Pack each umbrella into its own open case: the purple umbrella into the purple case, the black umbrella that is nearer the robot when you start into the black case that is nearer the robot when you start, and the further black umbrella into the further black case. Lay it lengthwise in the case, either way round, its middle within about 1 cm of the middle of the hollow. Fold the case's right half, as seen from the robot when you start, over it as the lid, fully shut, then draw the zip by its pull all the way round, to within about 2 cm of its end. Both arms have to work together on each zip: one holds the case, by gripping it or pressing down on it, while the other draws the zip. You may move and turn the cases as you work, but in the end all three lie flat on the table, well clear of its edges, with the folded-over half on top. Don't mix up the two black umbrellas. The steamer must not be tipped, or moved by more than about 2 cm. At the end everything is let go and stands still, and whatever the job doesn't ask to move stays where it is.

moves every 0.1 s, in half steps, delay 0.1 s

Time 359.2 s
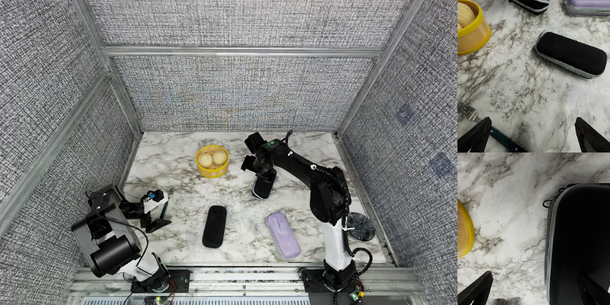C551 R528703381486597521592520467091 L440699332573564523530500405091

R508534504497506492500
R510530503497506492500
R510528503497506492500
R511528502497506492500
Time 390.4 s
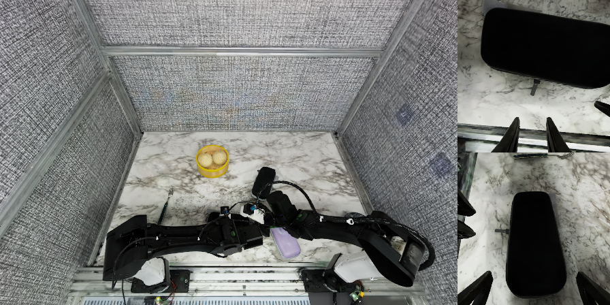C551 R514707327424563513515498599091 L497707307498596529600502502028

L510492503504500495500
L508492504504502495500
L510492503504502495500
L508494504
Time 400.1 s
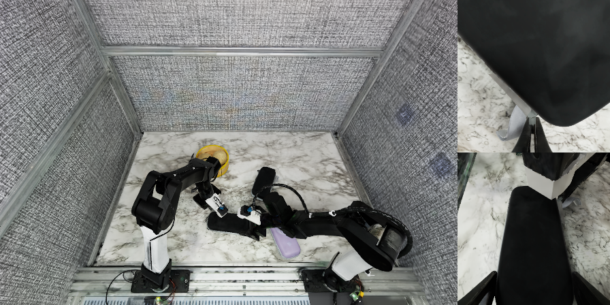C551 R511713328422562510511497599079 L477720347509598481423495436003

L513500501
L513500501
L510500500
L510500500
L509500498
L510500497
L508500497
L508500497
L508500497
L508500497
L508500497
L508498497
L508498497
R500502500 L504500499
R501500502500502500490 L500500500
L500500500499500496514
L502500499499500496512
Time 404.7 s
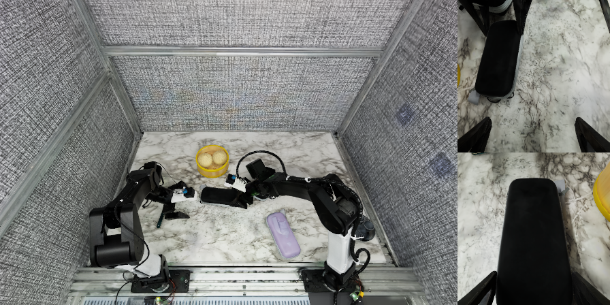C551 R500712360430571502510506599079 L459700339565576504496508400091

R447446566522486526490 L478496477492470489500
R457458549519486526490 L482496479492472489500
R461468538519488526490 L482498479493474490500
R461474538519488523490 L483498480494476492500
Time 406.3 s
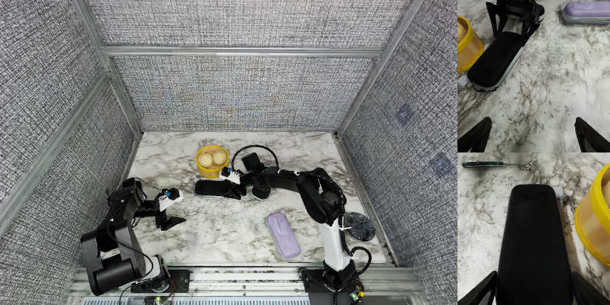C551 R494713369423564504504500600079 L454698334574563523528502404091

R491502512506498505490 L495506486495496504500
R496502508 L496506491495498504500
R496502505 L497506492495500504500
R499502506 L497506492495500504500
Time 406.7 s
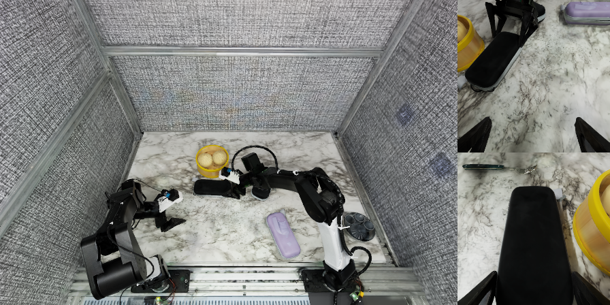C551 R493713370421562504503497600079 L454698333574563524529502404091

R498502504 L498506494495500504500
L498504497
hold
hold
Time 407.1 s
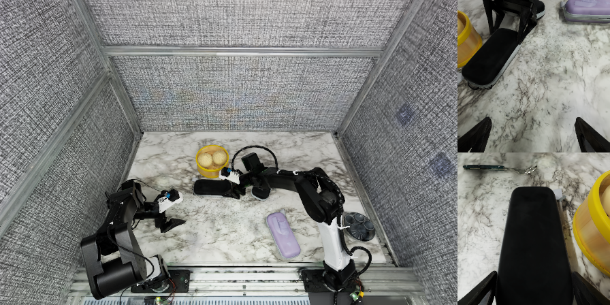C551 R493713370421561504503497600079 L453699333573565523529501404091

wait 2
R501500502
hold
R501500502500502500514
R501500502500502500514
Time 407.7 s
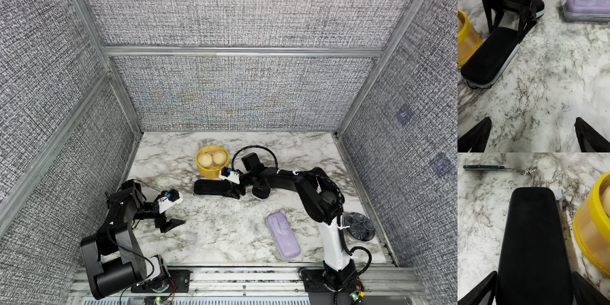C551 R492713370421561504503497600079 L453699332572565522529500404091

R501500502500502500512
R497478502504500505500
R488454511508498511500
R488454511508498511500
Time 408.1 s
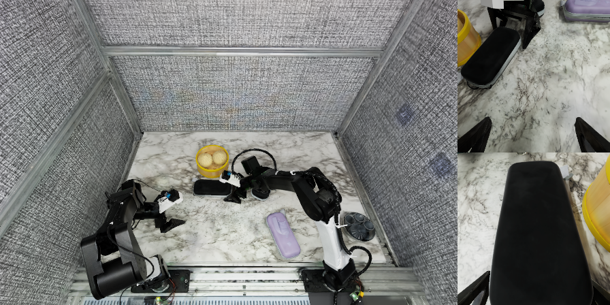C551 R495720369425566502504502600091 L453699332572565522529500404091

R488454511508498511500
R488456511508498511500
R489438508507498510500
R492426506506498508500
R494420505504498505500
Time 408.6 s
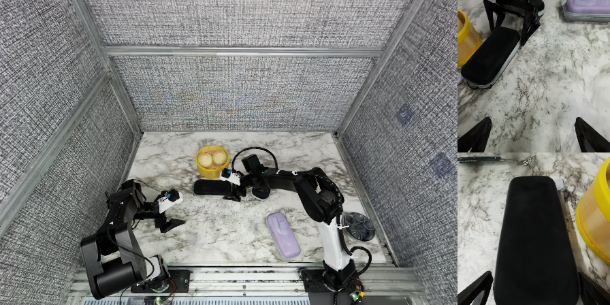C551 R494714370423563504504499600091 L453699332572565522529500404091

R497422502
R506430498496502498500
R514438495492504496500
R532462496479528488500
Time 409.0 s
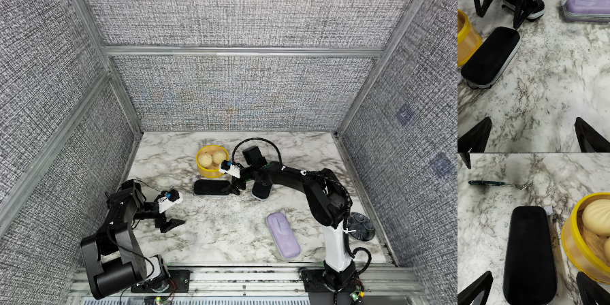C551 R493701371421561506505495600091 L453699332572565522529500404091

R548482502470550482500
R565502507462568476500
R576522509459578471500
R582536510455582469500
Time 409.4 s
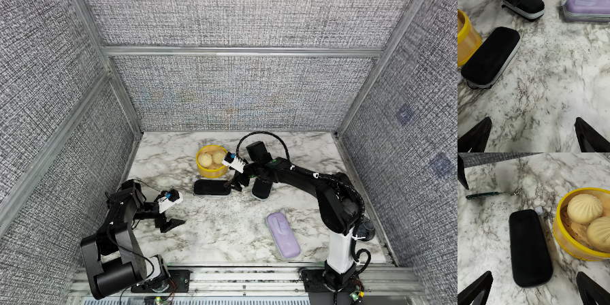C551 R498693372425565516525505597091 L453699332572565522529500404091

R584540510455586469500
R588540508455586469500
R589536507456586468500
R589532507456586468500
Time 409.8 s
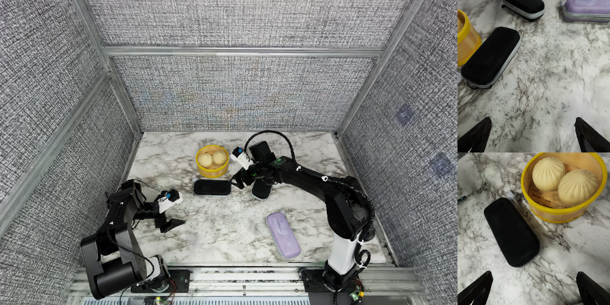C551 R508695373442577527560519578091 L453699332572565522529500404091

R588522508459586468500
R587514511462588468500
R590520508461588467500
R595532505457588465500
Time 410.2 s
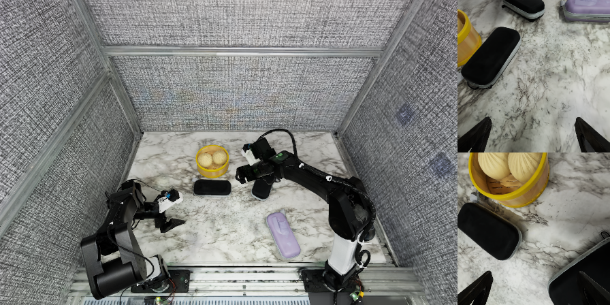C551 R519692375463588531589523540091 L453699332572565522529500404091

R598546502453586463500
R602554494450586462500
R603552489449586461500
R593544484456576463500
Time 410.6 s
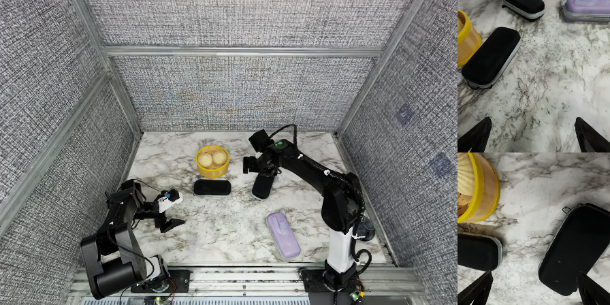C551 R528693378481595525598519502091 L453699332572565522529500404091

R583538481460566465500
R564536475469542471500
R547534476477526475500
R536534478482512479500
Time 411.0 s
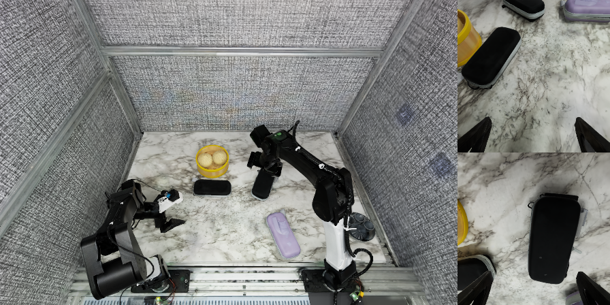C551 R536694379493599515595511471091 L453699332572565522529500404091

R527530485486506481500
R523530491490502483500
R522530493491502482500
R520526493492500486500
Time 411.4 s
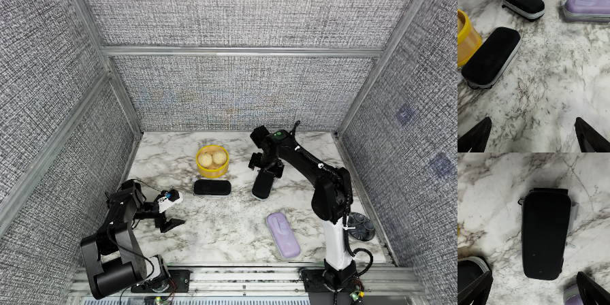C551 R538696377498599511594506467091 L453699332572565522529500404091

R514518495495500489500
R506506498
hold
hold
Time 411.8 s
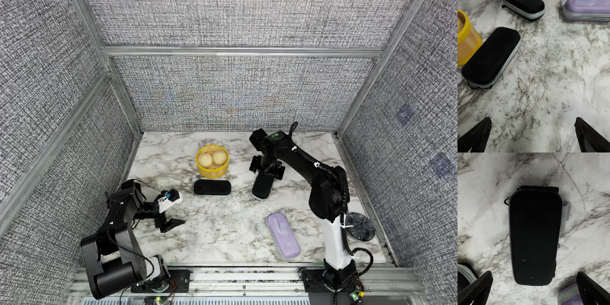C551 R540699376503600508594500467091 L453699332572565522529500404091

hold
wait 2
R500520510489496505500
R504542519478492511500
R506564518478492511500
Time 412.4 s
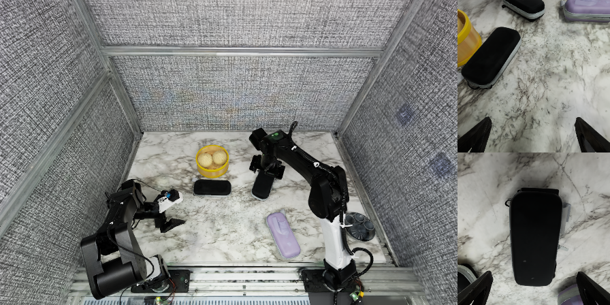C551 R540700379502600507595500468091 L453699332572565522529500404091

R508574504480492510500
R498552491486492508500
R490544493492494509500
R486544495496494508500
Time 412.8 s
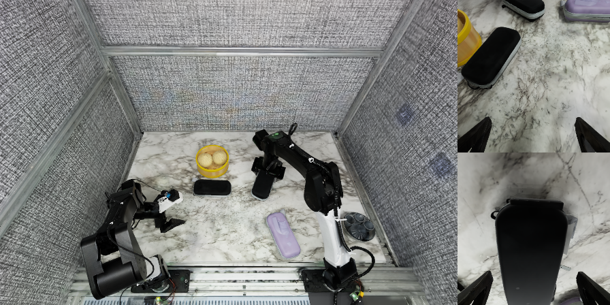C551 R543708380501600499595499468091 L453699332572565522529500404091

R491550494496496505500
R492548493496496505500
R492538496496496505500
R492530496498496507500
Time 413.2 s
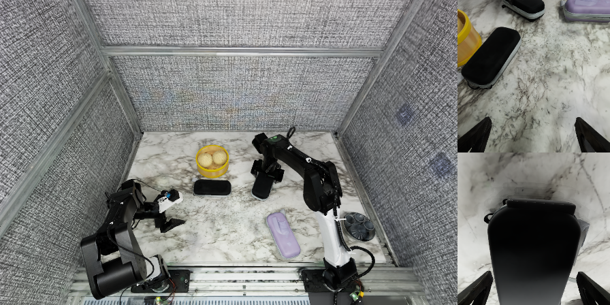C551 R542713380500600499595499469091 L453699332572565522529500404091

R491530494496496505500
R491532492496498505500
R492532493496498505500
R494534492496498505500
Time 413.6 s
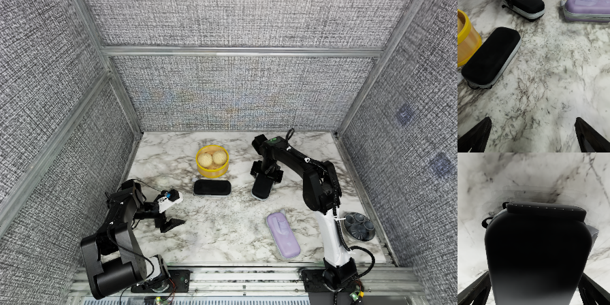C551 R542716381500600499595500469091 L453699332572565522529500404091

R494528492496498505500
R493522490495498504500
R493516490495498504500
R493514490495498504500
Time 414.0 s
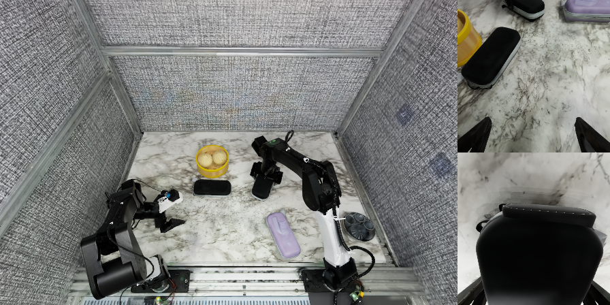C551 R542718381499600499595500469091 L453699332572565522529500404091

R494512492
R494512492
R497512492
R497510492
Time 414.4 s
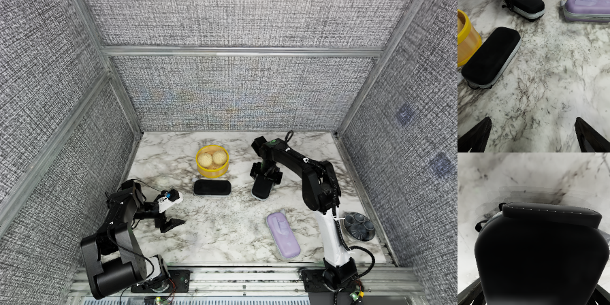C551 R542718380499600499595501469091 L453699332572565522529500404091

R499506496
hold
hold
hold
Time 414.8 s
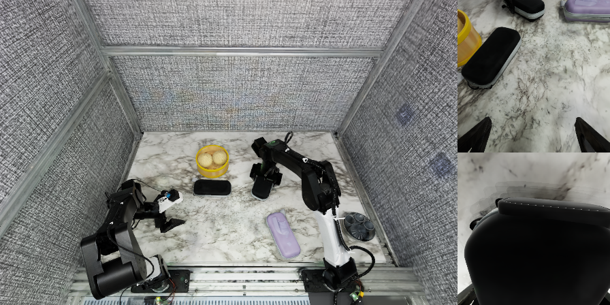C551 R541719380498600497595501470091 L453699333572565522529500404091

R500500500500500500464
R500500500500500500464
R500500500500500500472
R500500500500500500472
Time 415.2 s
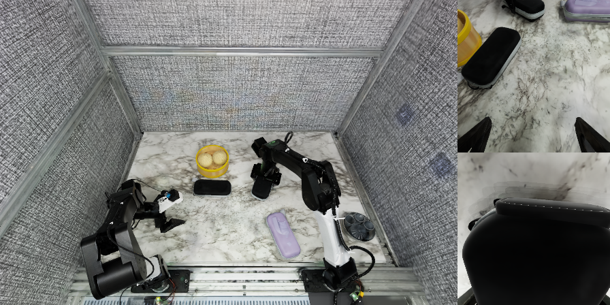C551 R541719380498600497595501470084 L453699333572565522529500404091

R500500500500500500472
R500480500
R500460500
R500426500
R498394501
R498382504
R500388497
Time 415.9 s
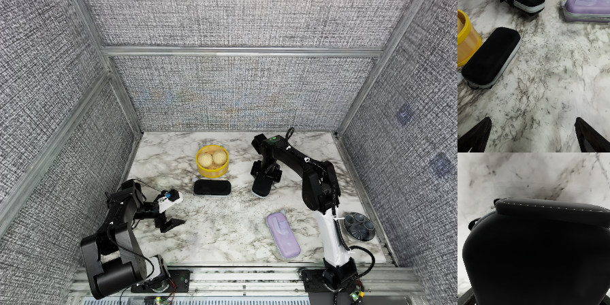C551 R541712380498600497595501470084 L453699333572565522529500404091

R493414473499484498490
R481434454498466497490
R461454434498444497490
R444454424503430500490
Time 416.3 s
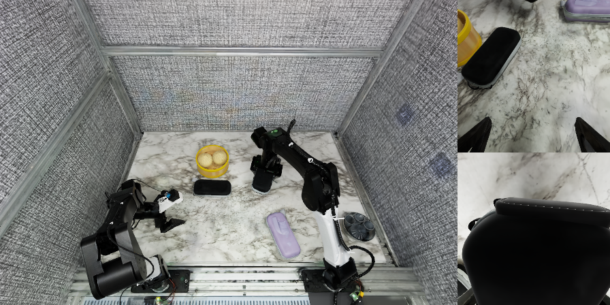C551 R538705377499600495598500481084 L453699333572565522529500404091

R439450421505422504490
R438442429510418507490
R435438441513418511490
R436442443513418511490
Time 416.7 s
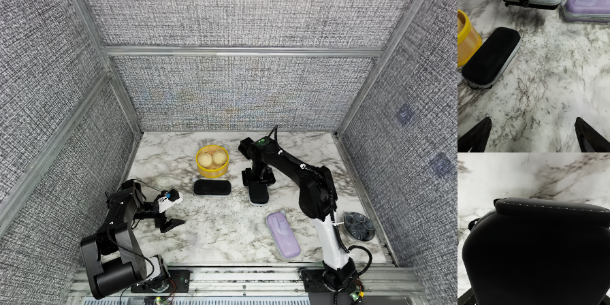C551 R529705365503600491599499517084 L453699333573565522529500404091

R435448441510416510490
R437450437510416510490
R437450437510416510490
R438448436510416510490
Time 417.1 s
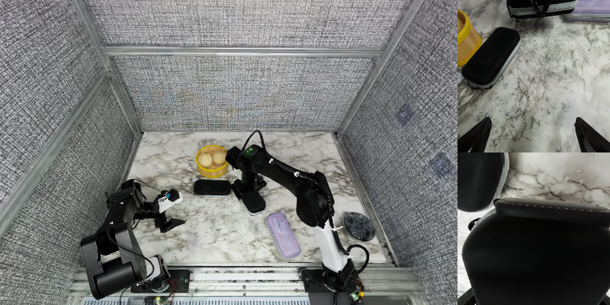C551 R519705354504600492583501556084 L453699333573565522529500404091

R437446437508416511490
R437446437508416511490
R437446437508418511490
R435446439508418511490
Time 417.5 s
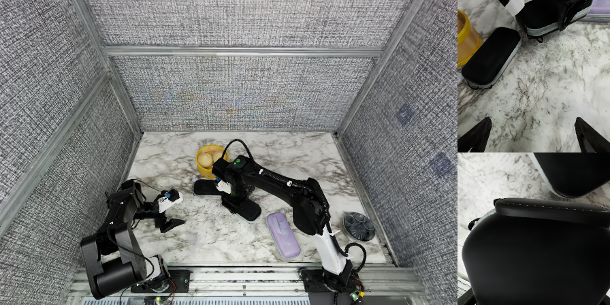C551 R509705343506600493552503585084 L453699333573565522529500404091

R435448441507416512490
R436454443505416511490
R457484462505440506490
R476516478504462505490
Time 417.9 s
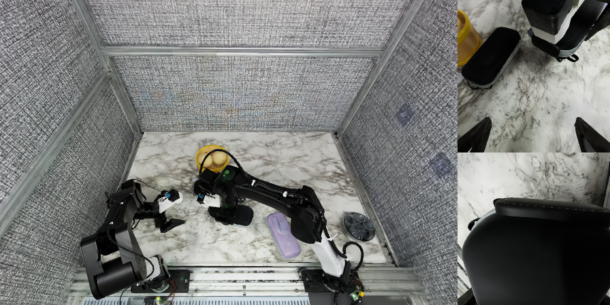C551 R498701332503600497514503599084 L453699333573565522529500404091

R492544493504482502490
R498560504504492502490
R490560510505496506490
R482558513507498510490
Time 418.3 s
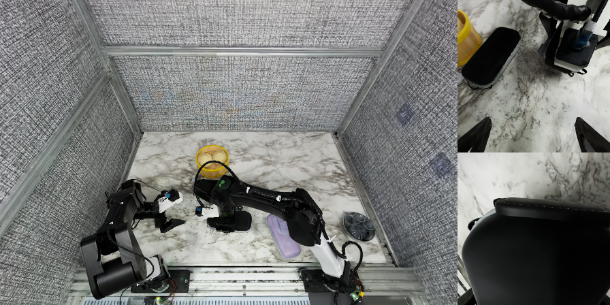C551 R498710328506600496502504600084 L453699333573565522529500404091

R481544514507500510490
R482530513506500508490
R482506513506500508490
R484496512506500508490
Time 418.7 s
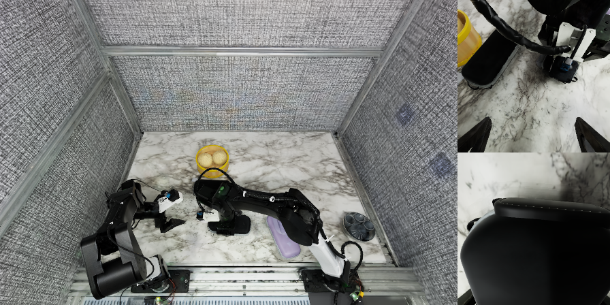C551 R498719329505600497501503600084 L453699333573565522529500404091

R490496510505500506490
R493496508
R493496508
R492496506
R492496506
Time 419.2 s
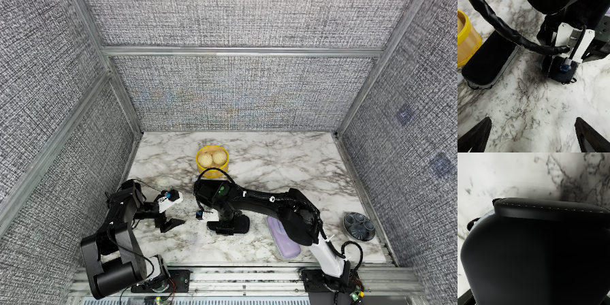C551 R497719329504600497501503600084 L453699333572565522529500404091

R493496508
R496496505
R495496504
R495496504
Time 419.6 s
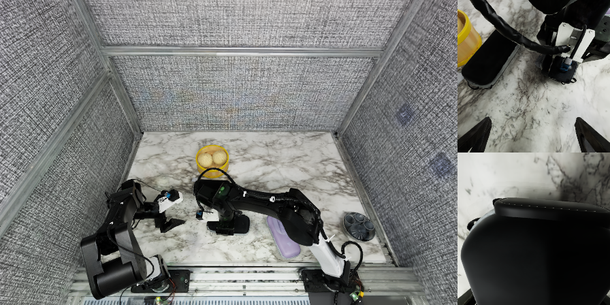C551 R497719329504600498501502600084 L453699333572565522529500404091

R495496504
R495496504
R495496504
R497496502
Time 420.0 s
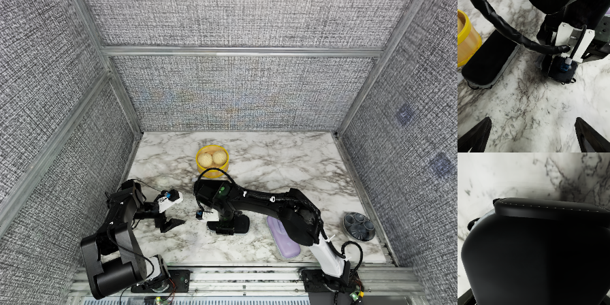C551 R497719329504600498501502600084 L453699333572565522529500404091

R497496502
R498496501
hold
hold
hold
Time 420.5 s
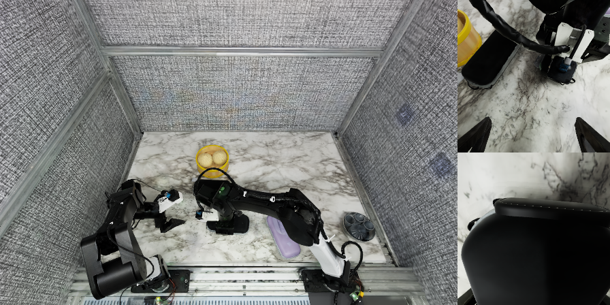C551 R496719330503600499501501600084 L453699333572565522529500404091

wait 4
R498496501500500500514
R498498501500500500509
R498496501500500500508
hold
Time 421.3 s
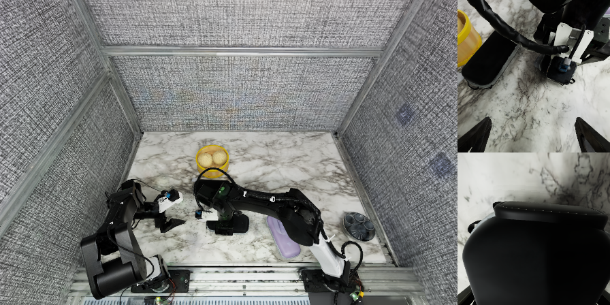C551 R496719330502600499501501600091 L453699333572565522529500404091

R504498499
R504498499
R505462496
R508428494
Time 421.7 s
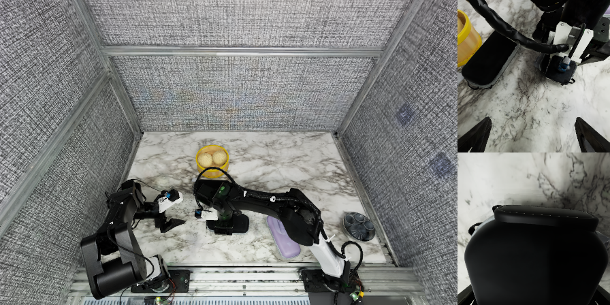C551 R495718331501600500501500600091 L453699333573565522529500404091

R508408494
R511402492
R524428499494478499500
R533454511491456502500
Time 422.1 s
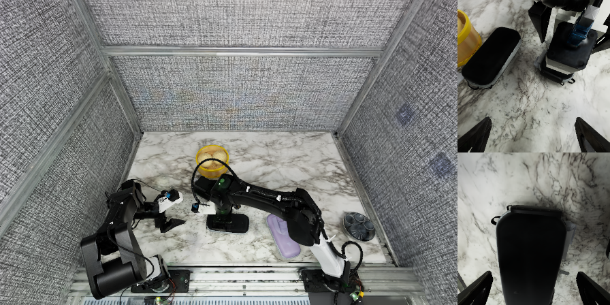C551 R493706332499600501500499600091 L453699333573565522529500404091

R539482523488432507500
R535496531487416512500
R530500530485404516460 L519504499499510496500
R523504525483396520460 L535508497501520492500
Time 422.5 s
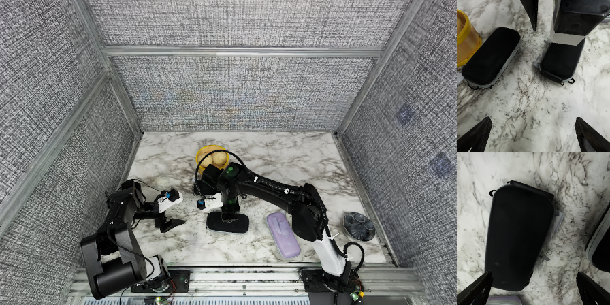C551 R499702339497600497473502596082 L453699333573565522529500404091

R521506522482392523460 L561512495501534484500
R517508523482390523477 L578514495505546479500
R517518523480388520485 L586512496508550477500
R520530517477388517500 L586512499509552476500
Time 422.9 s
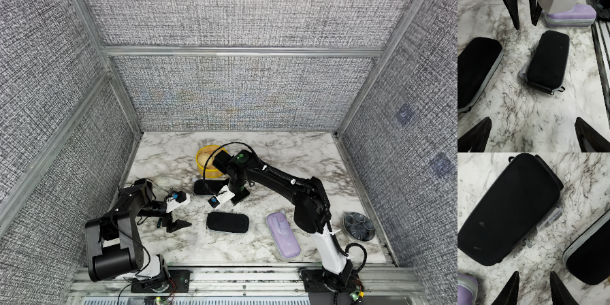C551 R502700347489599491431499573032 L463702331580560506511496401091

R518532497477418509500 L574506500512544479500
R515526477480446503500 L563504501510538480500
R510518466482470499500 L539500499509522486500
R502516466484484499500 L520498500507512490500
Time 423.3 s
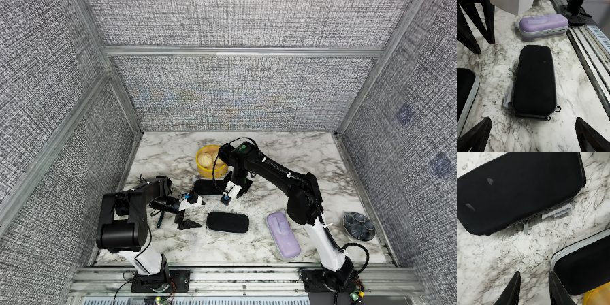C551 R505702353489598484410497543030 L474704331585551488487498401091

R500518470486490498500 L506496498504504495500
R501520472485494496500 L503498498
R501522474486496495500
R503520480489500495500
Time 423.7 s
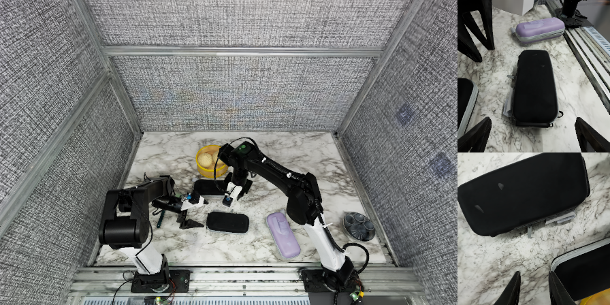C551 R505702351489597481408497538030 L476704331586550486484501401091

R502512489495500496500
R504504495
hold
hold
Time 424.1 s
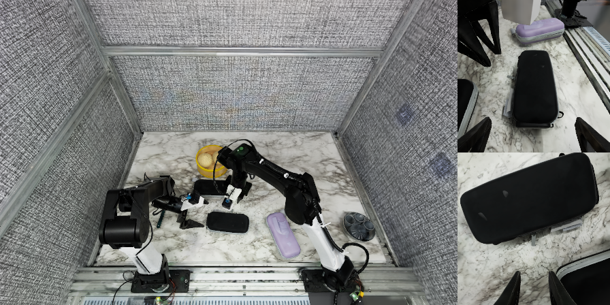C551 R505704349490597477407500537030 L476704331586549486483502401091

hold
hold
hold
R495520494500494500500 L516514491498494501500
R492538486500488500500 L529528486498490501500
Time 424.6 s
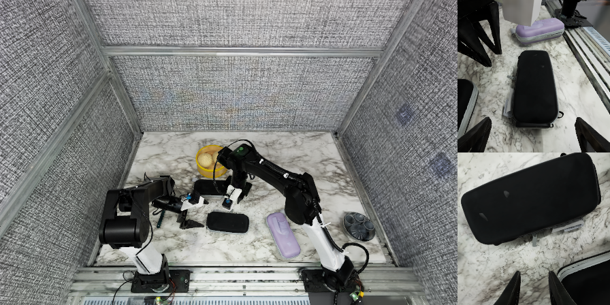C551 R505704348491597476407500537030 L476704331586549486483501401091

R491536487501488502500 L529530486500490500500
R485536493505490504500 L529526499504490499500
R482532503508494507500 L525522514509490498500
R484530505508496507500 L524524512507492500500
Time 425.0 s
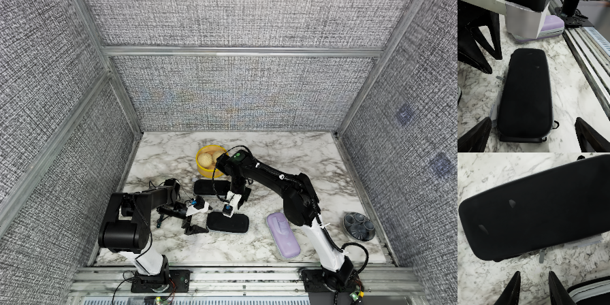C551 R506712344495596473406504533030 L481710328586549487487498401091

R483524507508496507500 L523520511507494500500
R483512510508496507500 L517512513509494498500
R484510509508496507500 L513510511507494500500
R488514507506498505500 L513510508507496500500
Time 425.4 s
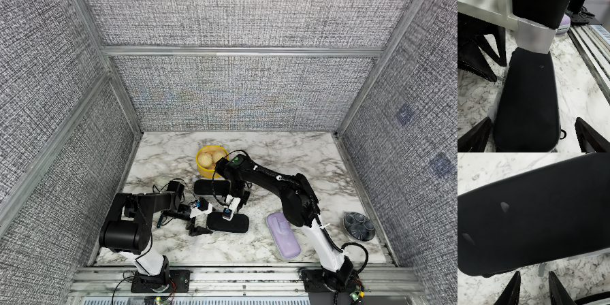C551 R505715343494596474405503532030 L484713328586549489488498401091

R489518505506498505500 L515510507507498500500
R489516505506498505500 L514514505506498498500
R488512507506498505500 L512514503
R487504509506498505500 L507514502
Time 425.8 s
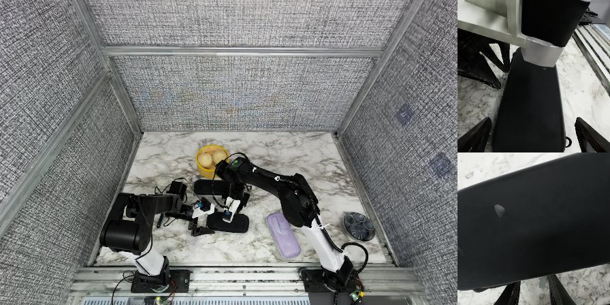C551 R505718342495596474405504532030 L486714328586549489488499401091

R488500511506500505500 L506510501
R490498510506500505500 L504506502
R492498509505500504500 L502506499
R492498509505500504500 L502506499
